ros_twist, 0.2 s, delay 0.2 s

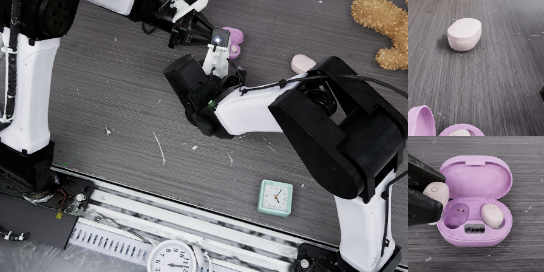R 348 33 45, 87 2 -49, 2 -100 1, 77. L 415 67 56, -2 -97 -24, -100 1 2, 19. Camera -96 -56 703, 38 11 -92, 28 -96 0

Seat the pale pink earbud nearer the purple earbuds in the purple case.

right_twist: {linear: {x: 0.000, y: 0.000, z: 0.000}, angular: {x: 0.00, y: 0.00, z: 0.00}}
right_gripper: {position: 0.078}
left_twist: {linear: {x: 0.005, y: -0.003, z: -0.021}, angular: {x: 0.00, y: 0.01, z: 0.01}}
left_gripper: {position: 0.016}
